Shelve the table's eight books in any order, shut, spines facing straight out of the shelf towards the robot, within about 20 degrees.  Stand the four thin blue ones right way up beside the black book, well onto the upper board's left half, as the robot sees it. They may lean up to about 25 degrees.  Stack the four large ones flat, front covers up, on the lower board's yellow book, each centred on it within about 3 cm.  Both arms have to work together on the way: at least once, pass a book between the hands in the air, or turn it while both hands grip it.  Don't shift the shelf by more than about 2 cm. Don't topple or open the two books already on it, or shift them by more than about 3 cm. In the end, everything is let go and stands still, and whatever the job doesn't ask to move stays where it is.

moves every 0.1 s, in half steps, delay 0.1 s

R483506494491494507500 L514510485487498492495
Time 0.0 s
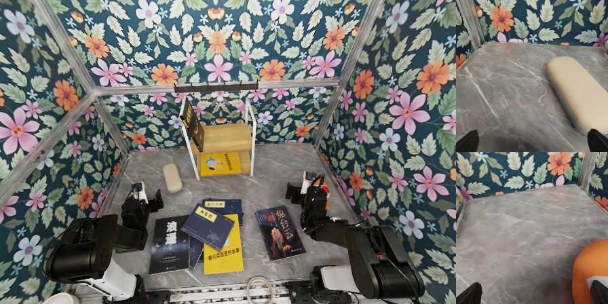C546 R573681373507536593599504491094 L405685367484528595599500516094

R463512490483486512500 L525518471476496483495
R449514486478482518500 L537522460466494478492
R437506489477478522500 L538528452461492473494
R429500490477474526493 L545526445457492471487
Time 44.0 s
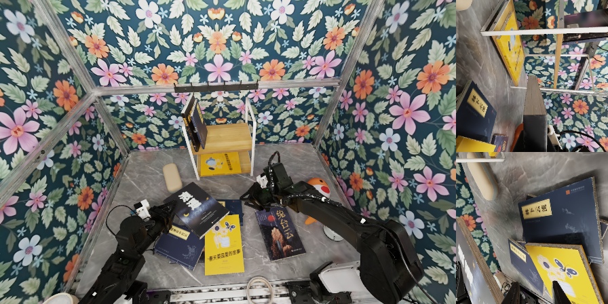C546 R509669348429567523563575477027 L447663342541518589510402516011

R559456533512512519508 L494364534550446469490
R559456533512512519500 L494360532550446465490
R534462516512504515505 L479352528552452464490
R506466501511496511505 L463346524554460464490
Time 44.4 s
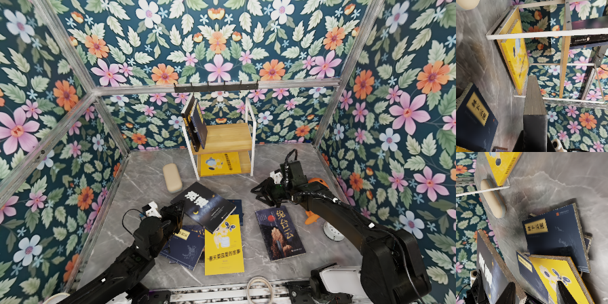C546 R521667354428562532555579471035 L453666344530521593511402518011

R491470493511492507500 L460348520554468464490
R489472493509492505500 L468358514550476467490
R513460512513498510500 L486372517544472467490
R535448528517506514500 L501384522542466467490
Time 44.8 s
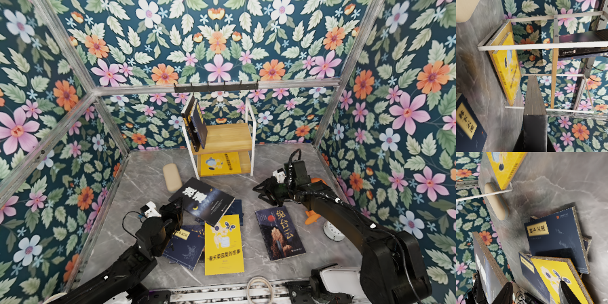C546 R522666355427560533553580472039 L451662345522515596507401514011

R556440543518512516500 L513398524538462464490
R542444537517510512500 L506406517536468464490
R542452535515510510506 L496414518534462464490
R550456538515512508506 L498418522535460462490
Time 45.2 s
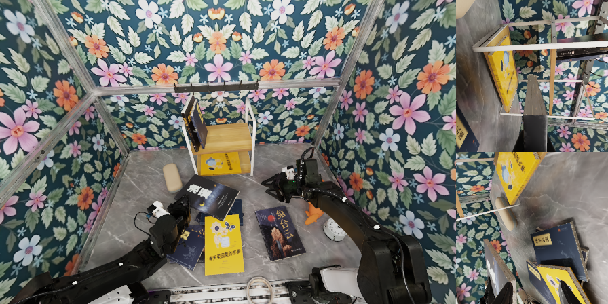C546 R531664360427556540547583470040 L456662348514513598505401513011

R565456548515518508500 L507430525530458463490
R556458543513516506500 L504432519528464465490
R525462529512506503500 L505446523528458465490
R502466516512498503500 L511462527526452465490
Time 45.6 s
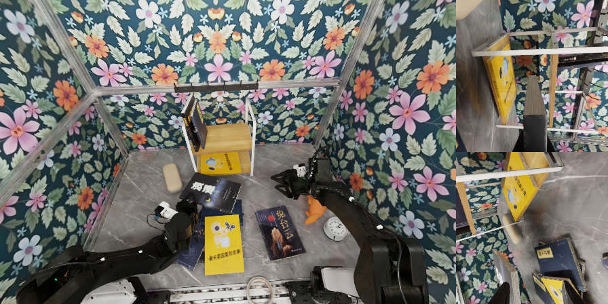C546 R541662365431553549541585467044 L460664351502512599503401512011

R495472511510496503500 L511466523524458466490
R495474511508496501500 L500480518519460476490
R495476511508496501500 L486488517516460484490
R495476511508498501500 L490508521511458491490
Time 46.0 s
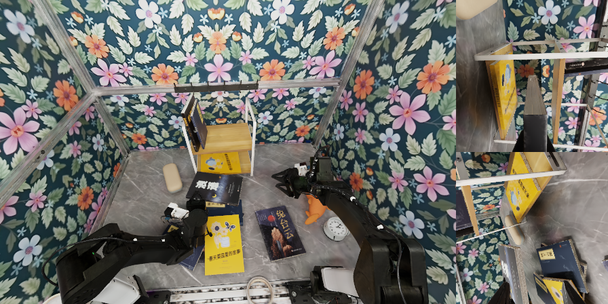C546 R541661365431552550541585468044 L464668356488512599501401512011

R497480508506498501500 L494526521506460499490
R498486504 L506524521506468497490
R498492502 L512514519509476493490
L514504518511482489490
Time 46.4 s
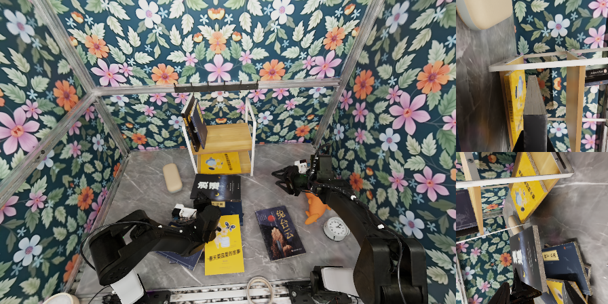C546 R541658366430550551541586471044 L466677360476515596505402517011

L507490509514484487490
L505488507515484488490
L503486506515486488490
L505488509515486490490
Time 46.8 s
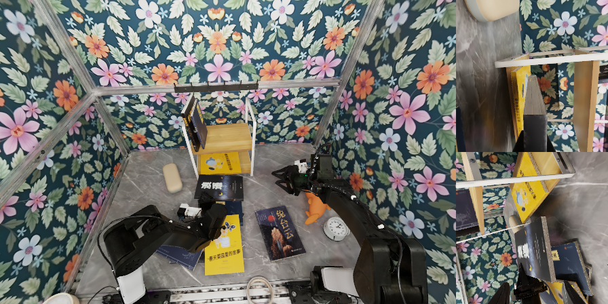C546 R541658367430550551541587471044 L469681363474517595505402519011

L505486507515486490490
L503482506515486488490
L503482506515486488490
L502482504515488488490
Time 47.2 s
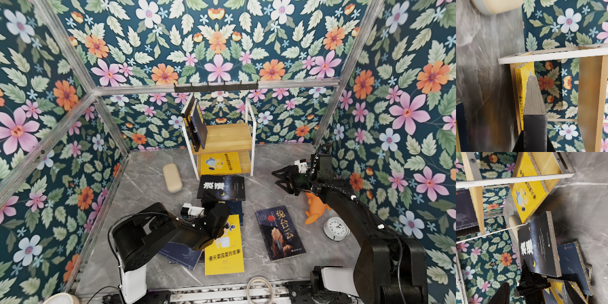C546 R541658367430550551541587471044 L471683365474517595505402519011

L502484504515488490490
L498482502515488490490
L498476500515488490490
L496472500515488488490
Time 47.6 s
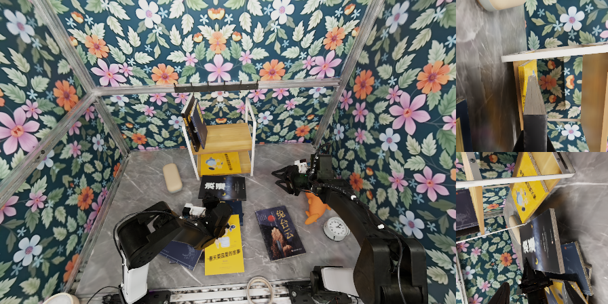C546 R541658366430550551541587471044 L472685365474518595506402520011

L496470500517488488490
L494470497517488490490
L494470497517488490490
L494472497515488490490
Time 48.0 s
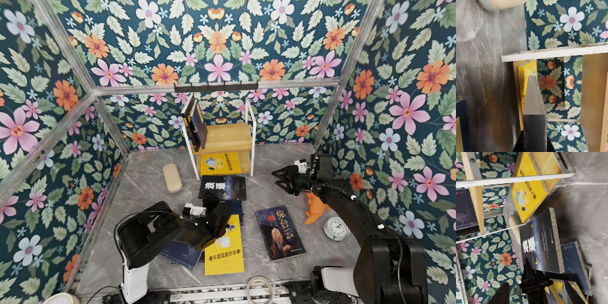C546 R541658366430550551541587471044 L472685365473518595505402520011

L494474499513490489490
L496478502511492491490
L498484502509496493490
L500490502507498495490
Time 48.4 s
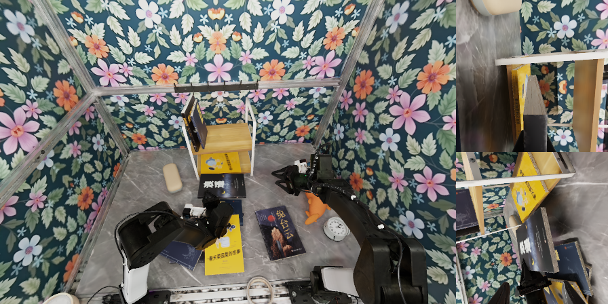C546 R541658366430550551541587471044 L471682365469514594502401515011

hold
hold
L502504500
L502504500
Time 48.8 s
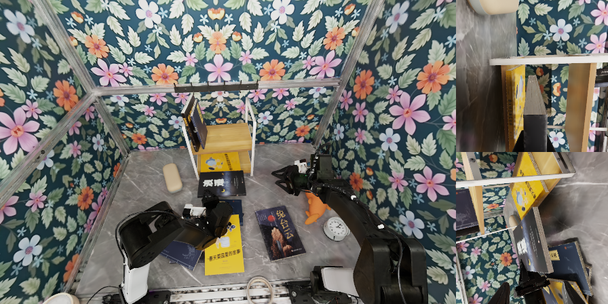C546 R541658366430550551541587471044 L471681365468512594499401512011

L502504500
L502504500
L502504500
hold
